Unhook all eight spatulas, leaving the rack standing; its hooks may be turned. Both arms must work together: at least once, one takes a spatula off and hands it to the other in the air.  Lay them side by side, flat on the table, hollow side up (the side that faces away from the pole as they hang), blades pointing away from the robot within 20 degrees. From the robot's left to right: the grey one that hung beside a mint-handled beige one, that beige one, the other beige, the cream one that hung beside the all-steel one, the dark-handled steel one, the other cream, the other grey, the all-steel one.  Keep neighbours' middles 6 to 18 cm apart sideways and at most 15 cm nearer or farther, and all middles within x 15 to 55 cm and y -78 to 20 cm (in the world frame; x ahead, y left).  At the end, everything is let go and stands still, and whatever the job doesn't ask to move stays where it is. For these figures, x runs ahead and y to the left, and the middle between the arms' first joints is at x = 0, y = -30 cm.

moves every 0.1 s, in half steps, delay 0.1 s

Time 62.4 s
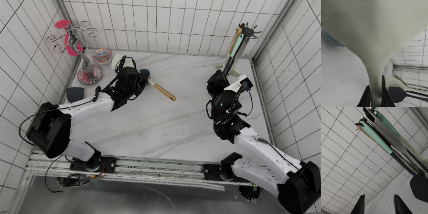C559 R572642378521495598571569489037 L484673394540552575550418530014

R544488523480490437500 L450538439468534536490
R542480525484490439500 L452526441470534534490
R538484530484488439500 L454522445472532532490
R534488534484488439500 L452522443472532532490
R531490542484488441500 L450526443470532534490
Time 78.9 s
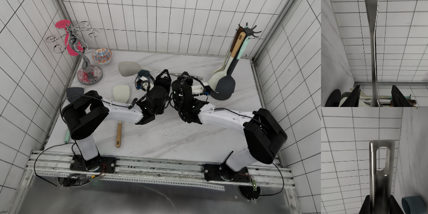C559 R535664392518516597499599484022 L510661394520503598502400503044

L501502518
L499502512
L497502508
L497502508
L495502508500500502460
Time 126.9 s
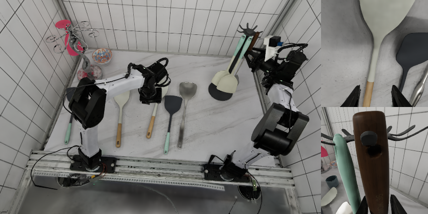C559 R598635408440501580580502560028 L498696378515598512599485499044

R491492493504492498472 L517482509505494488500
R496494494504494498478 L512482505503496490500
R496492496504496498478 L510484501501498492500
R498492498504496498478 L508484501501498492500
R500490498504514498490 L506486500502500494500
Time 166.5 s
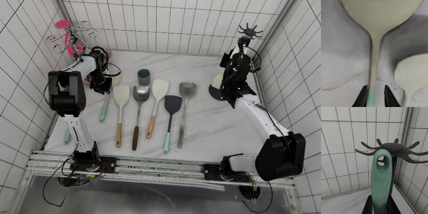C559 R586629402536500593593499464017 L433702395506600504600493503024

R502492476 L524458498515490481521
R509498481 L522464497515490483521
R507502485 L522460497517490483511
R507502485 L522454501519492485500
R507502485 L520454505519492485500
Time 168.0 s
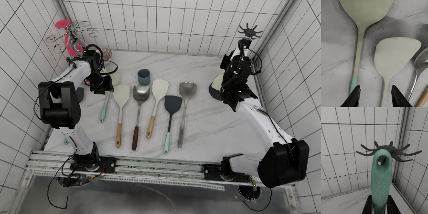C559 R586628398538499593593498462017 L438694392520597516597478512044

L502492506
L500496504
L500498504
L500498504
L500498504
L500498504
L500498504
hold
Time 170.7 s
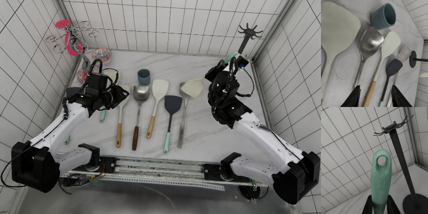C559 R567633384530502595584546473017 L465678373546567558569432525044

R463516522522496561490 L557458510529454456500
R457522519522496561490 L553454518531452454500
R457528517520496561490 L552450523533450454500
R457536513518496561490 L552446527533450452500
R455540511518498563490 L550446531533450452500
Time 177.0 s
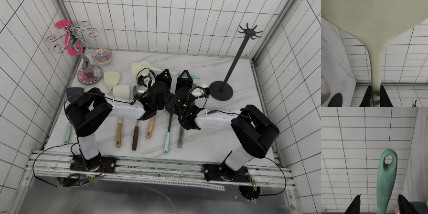C559 R535663392518500598501600500049 L511662398521505598504400504010

R525496430500500500540 L487494511500502500492
R547494427500504500540 L470500526498504504492
R572496437498508500524 L450508527493510511492
R581500446496508498500 L428516527487514519492
R585506458494508494500 L418522507482520527492
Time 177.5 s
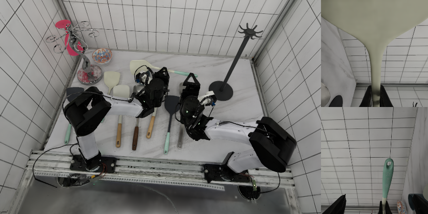C559 R541659378515497599498600503092 L505663403523507597506400506010

R588510466494506494500 L421526493478526530492
R588514474493504492500 L429536481476530534492
R587518478491502491500 L430548473472534536492
R581518483489498491500 L432556466471534540492
R577520485489498491500 L431560461471534540492
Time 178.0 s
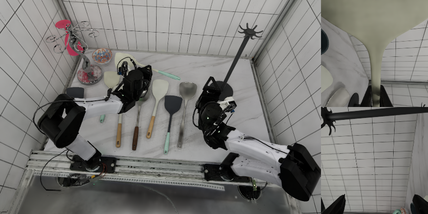C559 R561655372520495598496600506092 L487663403532522592522404515010

R575524489487496489500 L433560454471534540492
R572530491485494489500 L433562450468534538492
R542534497485492489500 L432562448468534538492
R508540501483488491500 L432560444468536538492
R484542507483488491500 L434560442468536538492
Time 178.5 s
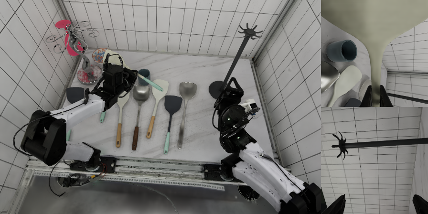C559 R576653369522494597497600507092 L471668398539542582544413524010

R486540507485492493500 L434556440468536536492
R492532505490496495500 L436546440470536536492
R496528504492498497500 L436534442474536534492
R498522504492500497500 L436528444476538534492
R500512502 L436530442476538532492
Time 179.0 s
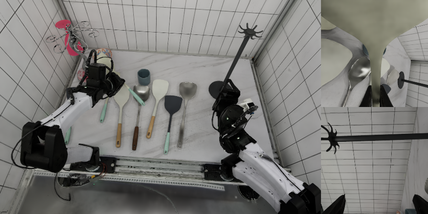C559 R574657369518499598500600501092 L456676392540564566565430530010

L436534440474538532492
L438542440472538534492
R502496500 L438550440468538534492
R502496500 L438552440466538534492
R502496500 L436552440466538532492
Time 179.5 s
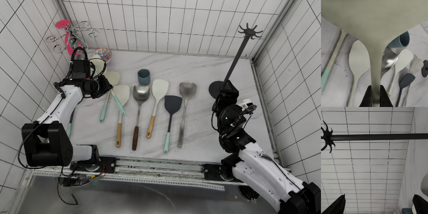C559 R574658369518500598501600500092 L441681386534580549582449525010

R500496500 L436550440468538532492
R500496500 L434554442466538534492
R500496500 L432554442466536536492
R500496500 L430556445466536536492
R500496500 L430556445466534536492
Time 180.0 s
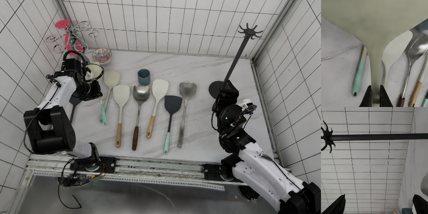C559 R574658369518500598501600500092 L428689380524593529595471514010

R500496500 L451540453474526528492
R500496500 L457538457474524526492
L459534463476522524492
L458538465475518522492
L468530466479512515492
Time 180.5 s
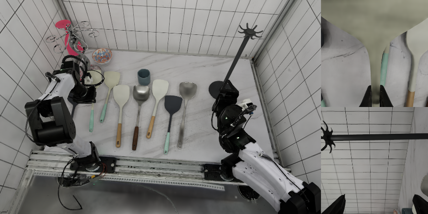C559 R574658369518500598501600500092 L420697376511598516599488501010

R500496500 L474524468481510513492
L478522469481510513492
L478526469481508511492
L480526471481508511492
L482522471483506509492
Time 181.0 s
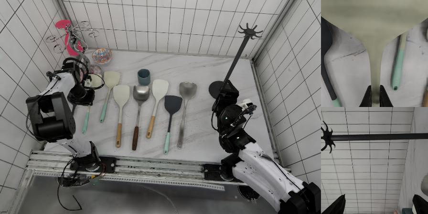C559 R574658369518500598501600500092 L416700375504599510600497495010

L484522471483506509492
R502496500 L484524471482504507492
L486522471482504507492
L492520470484502503492
L494514472486500501492
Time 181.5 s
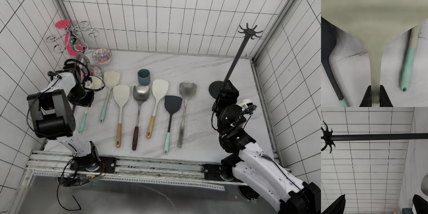C559 R574658369518500598501600500092 L414702375499600507600502491010

L498512472488498501492
L498512472486498499492
L500512472486498499492
L500512472488498499492
L502508476490498499492
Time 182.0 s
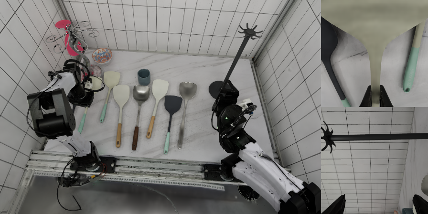C559 R574658370518500598500600500092 L413703374498600505600502491010

L503506480492498499492
L503504488
L502502494
hold
hold
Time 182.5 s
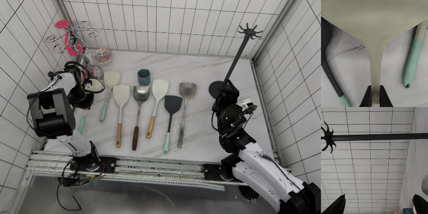C559 R574657369518500598500600500092 L413704372499600501600502491010

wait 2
L500518500
L500536500
L500546502
L499548510
L495536518508500501492
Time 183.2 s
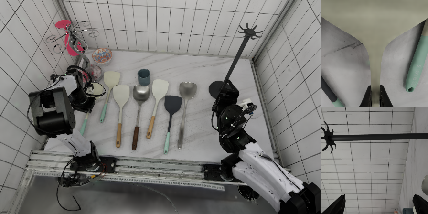C559 R574657369518500598500600500092 L414710369500600497600500491010

L495528520510500501492
L495514520510500501492
L495506518508500501492
L497500516506500502523
L497500514506500502523
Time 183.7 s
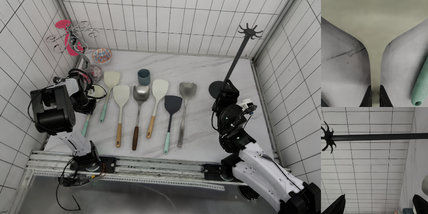C559 R574657369518500598500600500092 L414714370499600500600501491014

L499500512504500502518
L499500510
L498500506
L500500506
hold
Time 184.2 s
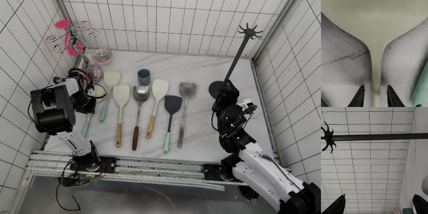C559 R574657369518500598500600500092 L413714371499600502600502491031

hold
L500490502
L500482502
L500464502
L502446502
L504422498
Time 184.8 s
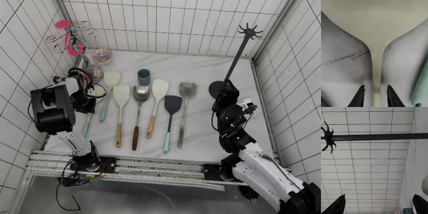C559 R574657369518500598500600500092 L413712372499600501600501491031

L507402491
L513388481
L520382471
L527386458496500498540
L533388450494500498540
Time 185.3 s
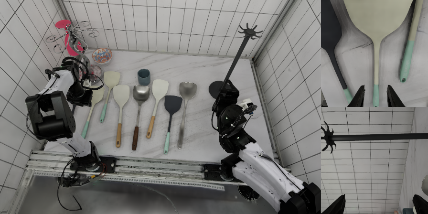C559 R574657369518500598500600500092 L414693372498600504600503492050

L536392443494500498540
L538396441494500498522
L529428450494500498513
L517458461494500498500
L510482471494500498500
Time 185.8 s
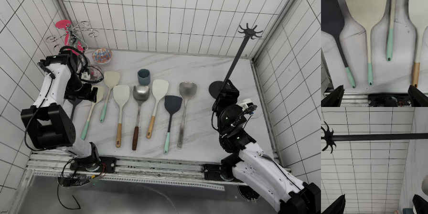C559 R574657369518500598500600500092 L419678366498600503600502492092

L507488482
L505488488
L505488492
L504488494
L504488496
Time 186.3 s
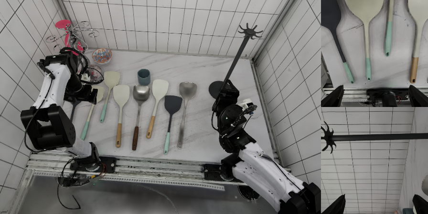C559 R574657369518500598500600500092 L420677364499600500600501492092

L502490500
L500494500
L500500502
hold
hold
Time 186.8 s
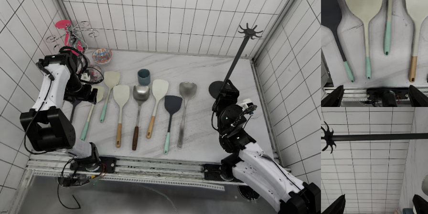C559 R574657369518500598500600500092 L420676364498600502600502491092

hold
hold
hold
hold
hold
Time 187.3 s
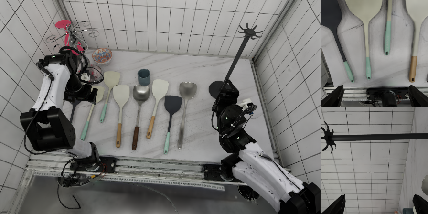C559 R574657369518500598500600500092 L420676364498600502600502491092

hold
hold
hold
hold
hold
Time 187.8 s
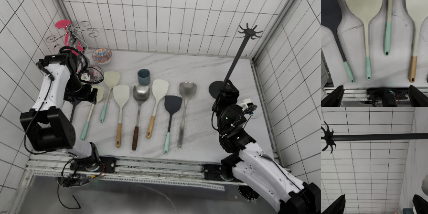C559 R574657369518500598500600500092 L420676364498600502600502491092

done
